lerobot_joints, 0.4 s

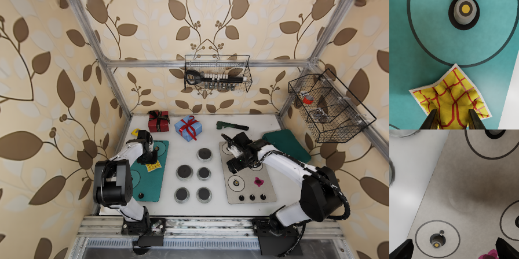R joints 28 88 62 -52 1 1, 269 -162 104, 18 9 -98, 46 -89 0, 93. L joints 2 93 57 -42 1 0, 318 316 61, 20 -1 -98, 4 -100 2, 33. Camera -117 54 888, 63 1 -78, 1 -100 -1
{"right_j1.pos": 28.0, "right_j2.pos": 88.1, "right_j3.pos": 61.8, "right_j4.pos": -52.4, "right_j5.pos": 0.8, "right_j6.pos": 0.7, "right_grip.pos": 100, "left_j1.pos": 2.4, "left_j2.pos": 93.4, "left_j3.pos": 57.0, "left_j4.pos": -41.6, "left_j5.pos": 1.0, "left_j6.pos": -0.2, "left_grip.pos": 36}

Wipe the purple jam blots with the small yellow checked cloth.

{"right_j1.pos": 28.0, "right_j2.pos": 88.1, "right_j3.pos": 61.8, "right_j4.pos": -52.4, "right_j5.pos": 0.8, "right_j6.pos": 0.7, "right_grip.pos": 100, "left_j1.pos": -1.8, "left_j2.pos": 94.5, "left_j3.pos": 56.2, "left_j4.pos": -42.2, "left_j5.pos": -0.3, "left_j6.pos": -3.6, "left_grip.pos": 0}
